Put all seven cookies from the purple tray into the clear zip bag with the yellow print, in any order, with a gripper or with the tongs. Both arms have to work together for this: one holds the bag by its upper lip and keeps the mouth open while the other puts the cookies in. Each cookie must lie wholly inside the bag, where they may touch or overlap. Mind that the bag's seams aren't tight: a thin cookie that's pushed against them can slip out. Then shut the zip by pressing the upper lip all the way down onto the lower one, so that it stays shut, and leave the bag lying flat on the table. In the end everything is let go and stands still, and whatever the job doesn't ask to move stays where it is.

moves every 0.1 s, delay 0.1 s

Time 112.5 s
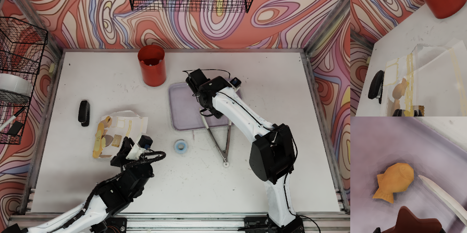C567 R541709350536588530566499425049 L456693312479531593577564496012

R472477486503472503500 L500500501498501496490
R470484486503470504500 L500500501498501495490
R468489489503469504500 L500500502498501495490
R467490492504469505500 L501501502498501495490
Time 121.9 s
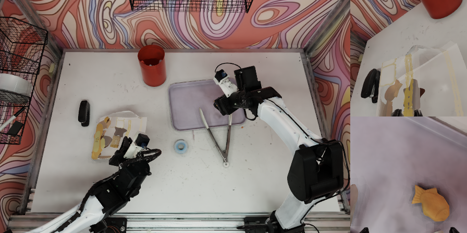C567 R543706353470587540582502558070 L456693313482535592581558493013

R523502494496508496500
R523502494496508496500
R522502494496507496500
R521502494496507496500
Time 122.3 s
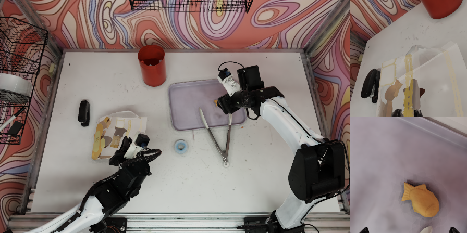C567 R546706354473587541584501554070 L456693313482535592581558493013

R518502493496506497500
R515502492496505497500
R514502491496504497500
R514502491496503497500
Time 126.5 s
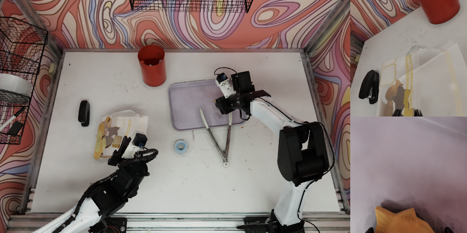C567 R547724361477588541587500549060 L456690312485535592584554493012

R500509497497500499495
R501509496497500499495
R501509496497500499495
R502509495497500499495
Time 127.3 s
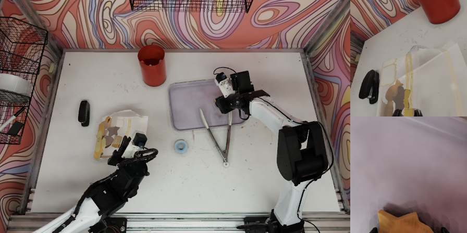C567 R546724362477588542587500549054 L456690312485535592584554493013

R502509494497500499500
R502509494496500499500
R502498494496500499500
R502489494497500499500
R502483494497500499500
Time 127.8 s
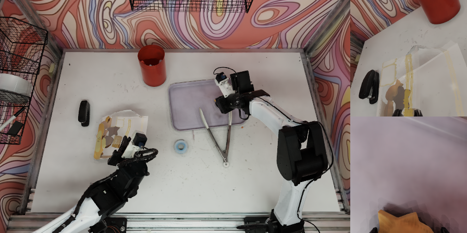C567 R546724362477588541587500549054 L456690312485535592584554493012

R502483495
R501478497
R500474500
R500471502
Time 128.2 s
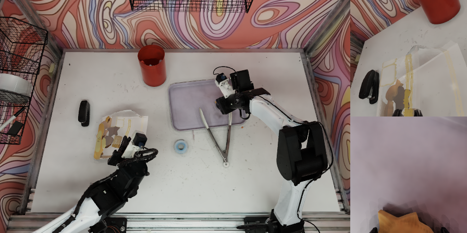C567 R547724360479590537587501549054 L456690312485535592584554493012

R499468504504500501500
R499466506505500501500
R498464507505500501500
R498462507506500502500
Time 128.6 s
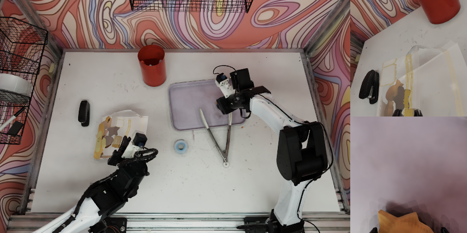C567 R547723359479592534587501549054 L456690312485535592584554493012

R498463507506500502500
R498467505506500502500
R498468505506500502500
R498469506507500502500
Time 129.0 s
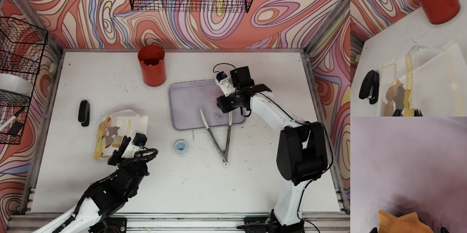C567 R547721359480592534587501548054 L456690312485535592584554493012

R498468506507500502500
R498468506507500502500
R498470506507500502500
R498475506506500502500
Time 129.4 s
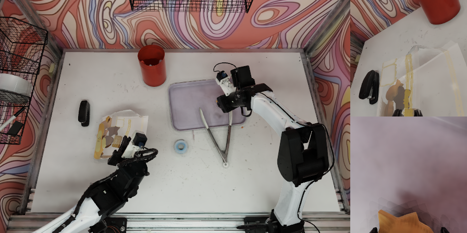C567 R547718359479591535587501549054 L456690312485535592584554493012

R499486505503500501500
R500498502
R500506499
R501508497
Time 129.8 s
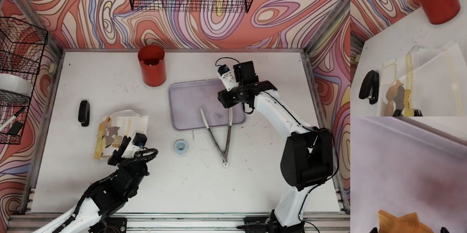C567 R547711361478589541587499549054 L456690312485535592584554493012

R501508498
R500508498
R500507498
R501507499
R500507498
R500507498
R500507499
R500506499
R500505499
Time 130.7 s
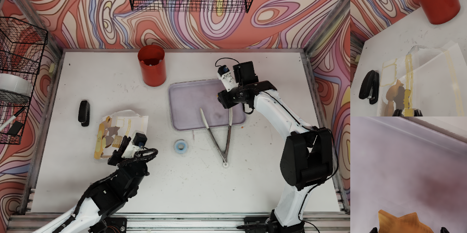C567 R547712361478589540587500549054 L456690312485535592584554493012

R500502499
hold
hold
R489493492501495502500
R477486485501490503500
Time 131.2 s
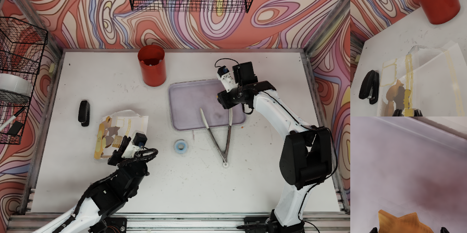C567 R547713361478590539587500549054 L456690312485535592584554493012

R467478480502486504500
R460470478504483506500
R460465477506481507500
R464465478506482507500
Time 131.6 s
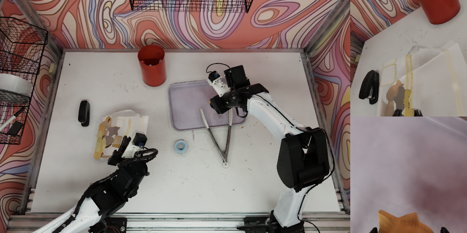C567 R537713355472590534581503558054 L456690312485535592584554493012

R464468478506481507500
R462471477505481507500
R465474477505482506500
R463474476505481506500
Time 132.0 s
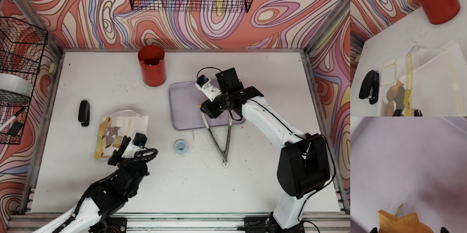C567 R526708349462587530570506571054 L456690312485535592584554493012

R463472475505481507500
R466472477505482507500
R464470477506481508500
R463468477506481508500
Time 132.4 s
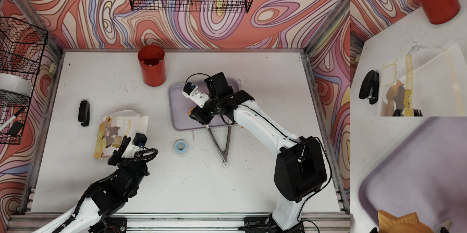C567 R514707341454586524557508582054 L456690312485535592584554493012

R465468479506482508500
R463465479506481509500
R461463480507481510500
R463464482507482510500
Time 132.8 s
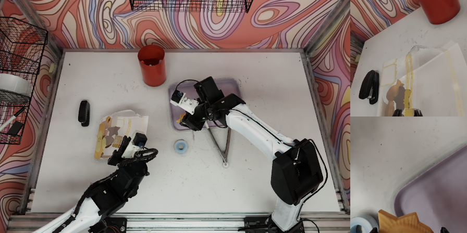C567 R504704334447583516542510590054 L456690312485535592584554493012

R461467479506481509500
R460469478505481509500
R462472480505482508500
R460483481504483507500
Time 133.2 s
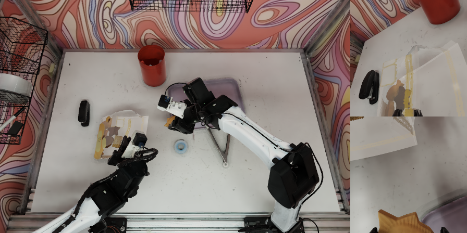C567 R492697328439579510526508596054 L456690312485535592584554493012

R459494482502484506500
R459498484502485505500
R459504491502489504500
R459507498502493504500
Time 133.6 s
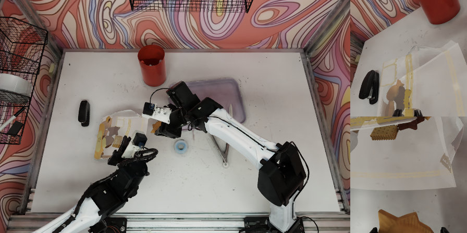C567 R480698322436577502512507599054 L456690312485535592584554493012

R462509503502496504500
R461510506502498504500
R459509507502500504500
R463504508503500504500 L502499500
